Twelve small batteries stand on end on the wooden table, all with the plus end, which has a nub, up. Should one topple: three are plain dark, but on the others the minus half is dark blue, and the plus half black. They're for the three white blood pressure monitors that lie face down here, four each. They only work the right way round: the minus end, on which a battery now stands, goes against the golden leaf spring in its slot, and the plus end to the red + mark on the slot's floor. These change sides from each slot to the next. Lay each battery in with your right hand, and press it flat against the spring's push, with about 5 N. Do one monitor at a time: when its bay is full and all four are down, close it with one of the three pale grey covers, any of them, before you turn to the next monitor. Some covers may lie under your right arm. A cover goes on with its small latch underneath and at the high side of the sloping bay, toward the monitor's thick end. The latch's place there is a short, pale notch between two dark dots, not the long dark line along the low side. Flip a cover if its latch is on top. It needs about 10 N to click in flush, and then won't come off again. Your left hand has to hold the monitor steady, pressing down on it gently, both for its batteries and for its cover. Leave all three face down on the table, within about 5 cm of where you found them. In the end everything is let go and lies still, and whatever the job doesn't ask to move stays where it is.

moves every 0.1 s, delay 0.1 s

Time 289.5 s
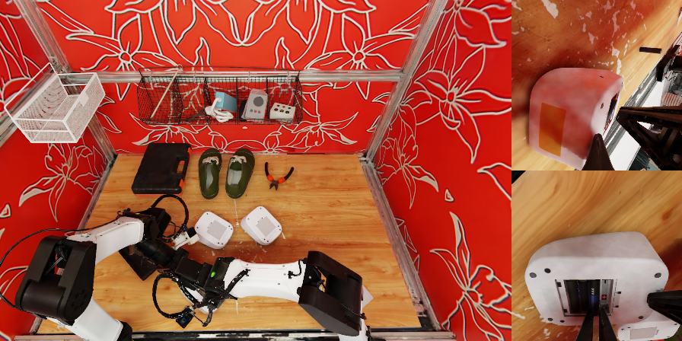C548 R462706319476593529425463555004 L451703326566570472565429474000

R507499505 L494510498500501505500
R504502503497500500500 L494510498500501505500
R501505502 L494510498500501505500
R500505501 L494510498500501505500
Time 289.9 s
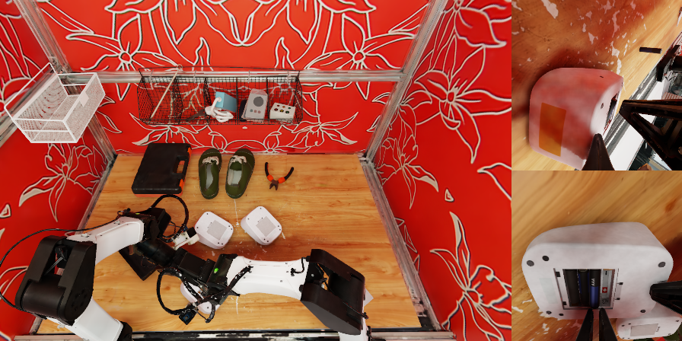C548 R463706321476593529425463555004 L451703326566570472565429474000

R500504501 L494510498500501505500
R500504501 L494510498500501505500
R500504501 L494510498500501505500
R500504501 L494510498500501505500
R500504501 L494510498500501505500
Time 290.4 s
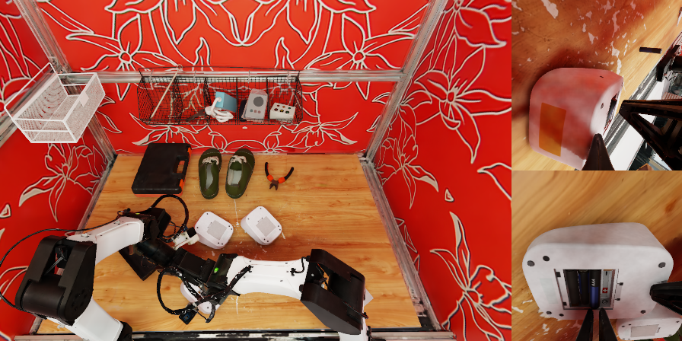C548 R463706321476593528425464555004 L451703326566570472565429474000

R500504501 L494510498500501505500
R499504501 L494510498500501505500
R499504500 L494510498500501505500
R499503500 L494510498500501505500
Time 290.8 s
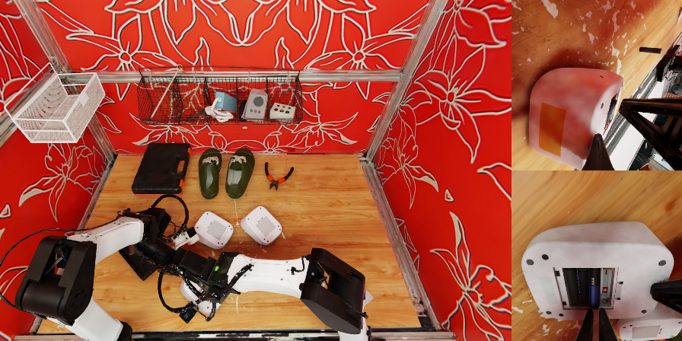C548 R463706321476593527425464556004 L451703326566570472565429474000

R499503500 L494510498500501505500
R499503500 L494510498500501505500
R499502500 L494510498500501505500
L494510498500501505500
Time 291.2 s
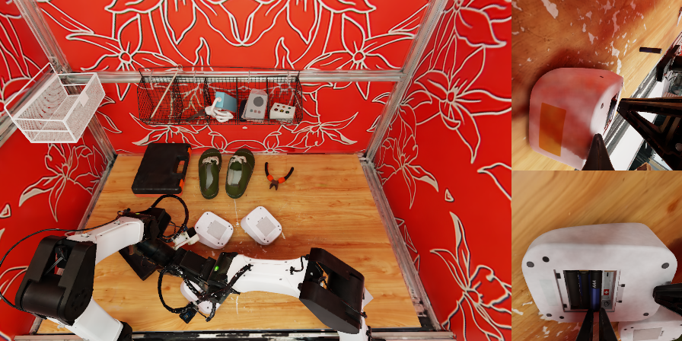C548 R463707321476593527425465556004 L451703326566570472565429474000

L494510498500501505500
L494510498500501505500
L494510498500501505500
R499502500500500499500 L494510498500501505500
R497504500 L494510498500501505500
R500512500499500497500 L494510498500501505500
R502516500499501496500 L494510498500501505500
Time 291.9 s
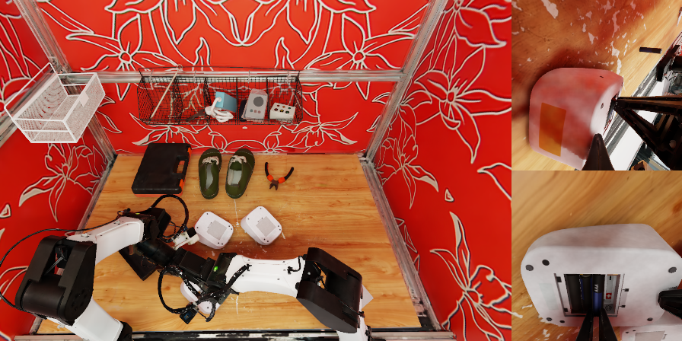C548 R463708321477594526425466556004 L451703326566570472565429474000

R503519499498501495500 L494510498500501505500
R504522498498500495500 L494510498500501505500
R507523497497500494500 L494510498500501505500
R509524496497500494500 L494510498500501505500
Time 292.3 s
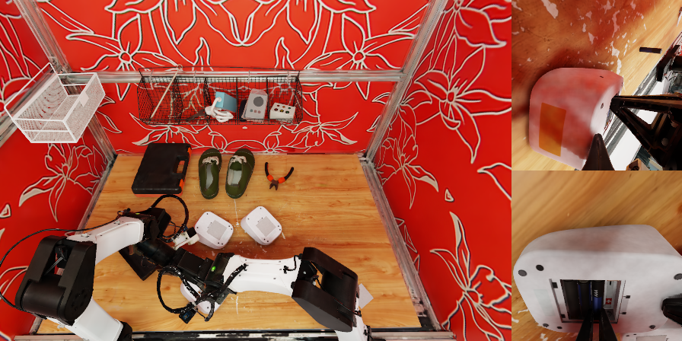C548 R463710321478594526425466556004 L451703326566570472565429474000

R509526495496500494500 L494510498500501505500
R510529495496500493500 L494510498500501505500
R512532494496500492500 L494510498500501505500
R512533494495500492500 L494510498500502505500
R512533494495500492500 L494510498500501505500
R512533494495500492500 L494510498500501505500
R512533494495500492500 L494510498500501505500
R512533494496500492500 L494510498500501505500
R512533494496500492500 L494510498500501505500
R512533494495500492500 L494510498500501505500
R512533494495500492500 L494510498500501505500
R512533494496500492500 L494510498500501505500
R506514498498500496500 L494510498500501505500
R500496501501501500500 L494510498500502505500
R501492500 L494510498500501505500
R502488500 L494510498500501505500
R502481500496504505522 L494510498500501505500
R502474500492507511522 L494510498500501505500
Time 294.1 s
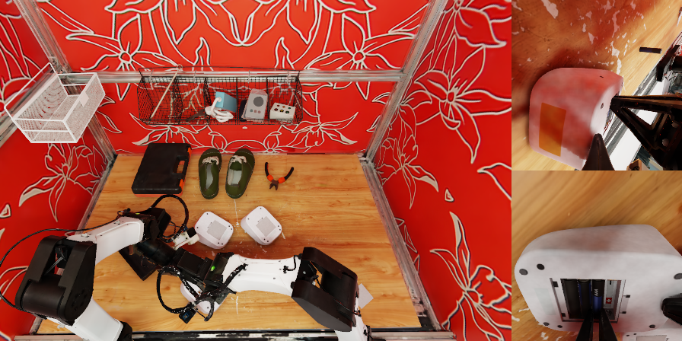C548 R463709321479594526424467557009 L451703326566570472565429474000

R504465499488510517512 L494510498500501505500
R507457498487512521500 L494510498500501505500
R512458496485512522500 L494510498500501505500
R514462494484511522500 L494510498500501505500
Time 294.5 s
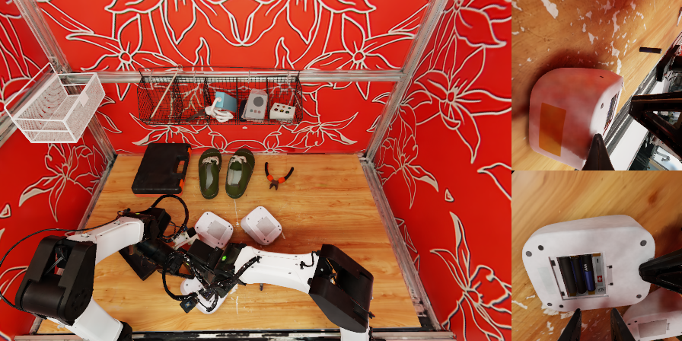C548 R465702323468593520434464566025 L451703326566570472565429474000

R518470493483511522500 L494510498500501505500
R521474492484511522500 L494510498500502505500
R522478492484510523500 L494510498500501505500
R521478493484510524500 L494510498500501505500
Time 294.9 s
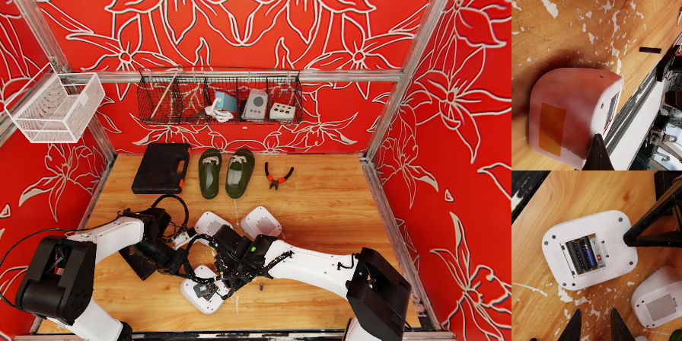C548 R473695323454588511450464579025 L451703326566570472565429474000

R521479494484510525500 L494510498500501505500
R520480494484509525500 L494510498500501505500
R520482493485509525500 L494510498500501505500
R520483493485508525500 L494510498500501505500
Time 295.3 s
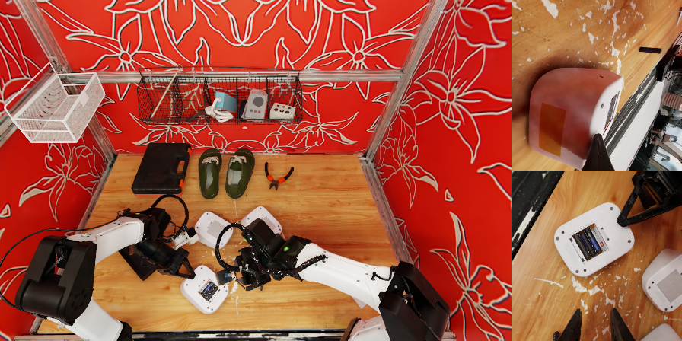C548 R483692323438578506468468589025 L451703326566570472565429474000

R521485493485508526500 L494510498500501505500
R521486494485508526500 L494510498500501505500
R520489493486508526500 L494510498500501505500
R519491493486507526500 L494510498500501505500
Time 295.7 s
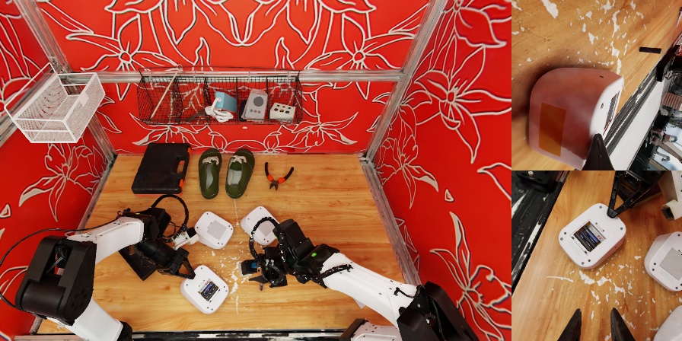C548 R493692323424565504487478597025 L451703326566570472565429474000

R516498493487507526500 L494510498500501505500
R512502495488506526500 L494510498500502505500
R504498495492503520500 L494510498500501505500
R498496498493503520500 L494510498500501505500
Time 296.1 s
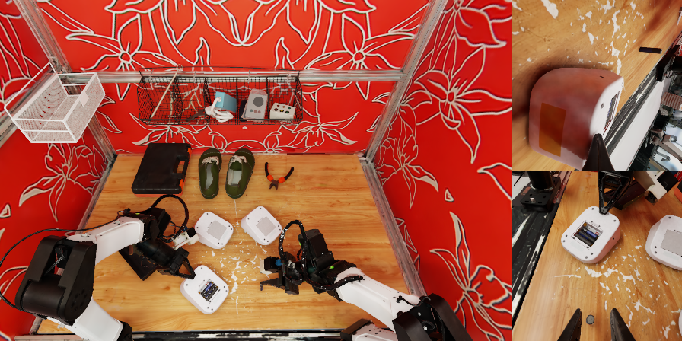C548 R501696322414551505501490600025 L451703326566570472565429474000

R495496500495504520500 L494510498500501505500
R497500499494504518500 L494510498500501505500
R497498500498502513500 L494510498500501505500
R495490505503501510500 L494510498500501505500
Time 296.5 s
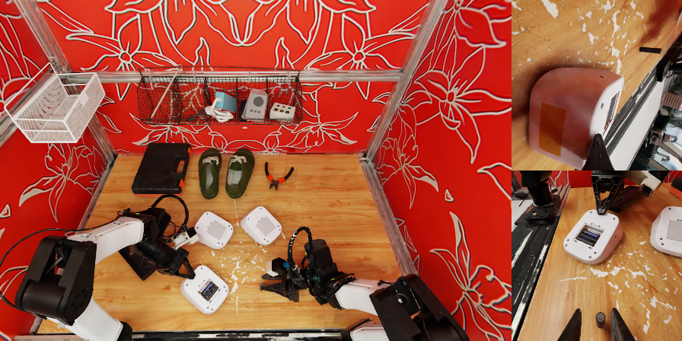C548 R502702320408540505507503600025 L451703326566570472565429474000

R495491504505499508500 L494510498500501505500
R498497500503499505500 L494510498500501505500
R499500498502499504500 L494510498500501505500
R500501497502499503500 L494510498500501505500
